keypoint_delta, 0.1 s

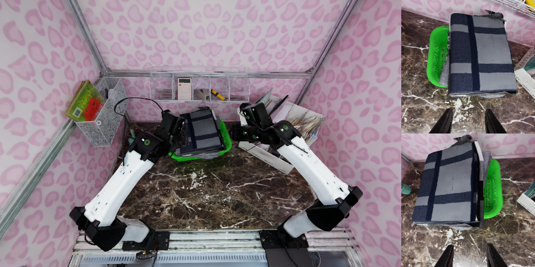R 143 548 472, -33 70 63, 94 27 20, 35. L -90 543 440, 13 69 71, 95 -29 11, 36. Camera 882, 0 76 65, 100 1 0

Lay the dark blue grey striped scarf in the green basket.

R496505504501503500510504500 L503510501494507497485505493
